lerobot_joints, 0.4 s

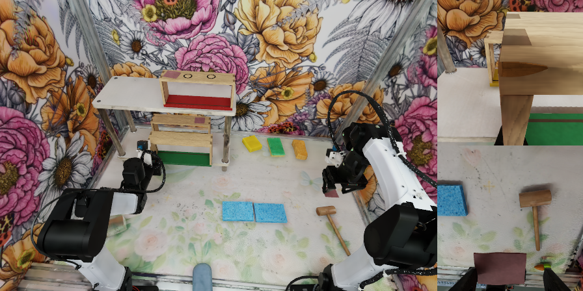R joints -11 92 93 -92 0 -11, 263 -359 197, -2 0 -100, -1 -100 0, 62. L joints -3 95 34 52 1 0, 454 279 149, 98 -7 -16, -6 -100 1, 7. Camera -113 50 790, 69 -3 -72, -1 -100 4
{"right_j1.pos": -11.5, "right_j2.pos": 91.9, "right_j3.pos": 92.9, "right_j4.pos": -92.1, "right_j5.pos": 0.0, "right_j6.pos": -11.0, "right_grip.pos": 66, "left_j1.pos": -2.7, "left_j2.pos": 95.0, "left_j3.pos": 34.1, "left_j4.pos": 51.6, "left_j5.pos": 0.9, "left_j6.pos": -0.5, "left_grip.pos": 7}

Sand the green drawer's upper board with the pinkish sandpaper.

{"right_j1.pos": -11.5, "right_j2.pos": 91.9, "right_j3.pos": 92.9, "right_j4.pos": -92.1, "right_j5.pos": 0.0, "right_j6.pos": -11.0, "right_grip.pos": 66, "left_j1.pos": -3.1, "left_j2.pos": 110.9, "left_j3.pos": 52.3, "left_j4.pos": 47.2, "left_j5.pos": 0.5, "left_j6.pos": -0.2, "left_grip.pos": 0}
